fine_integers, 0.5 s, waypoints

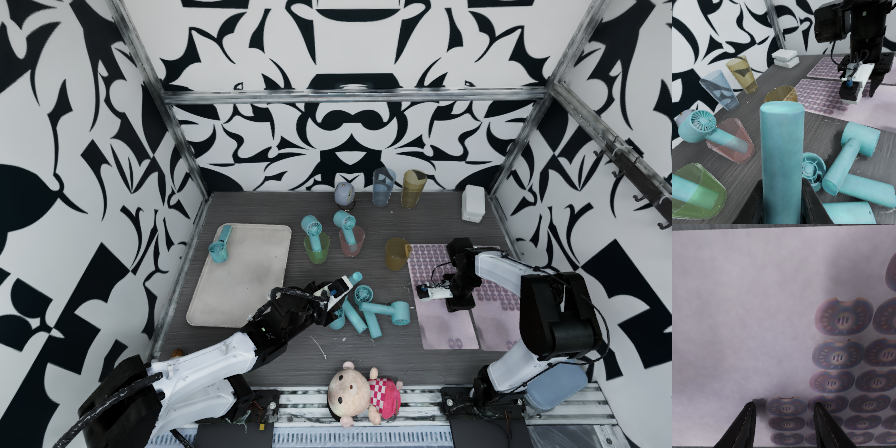R 264 -286 18, -1 0 -100, 100 1 -1, 39. L 234 42 182, 64 -72 -27, -76 -57 -31, 22. Camera -119 66 887, 62 -1 -78, -1 -100 0
26385,-28613,1819,-22113,-22249,86,3865,23360,4211,18175,19070,-12601,16754,2220

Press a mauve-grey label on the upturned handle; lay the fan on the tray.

26140,-28717,640,-21982,-22130,361,3770,23447,4229,18294,19042,-12573,16734,1088
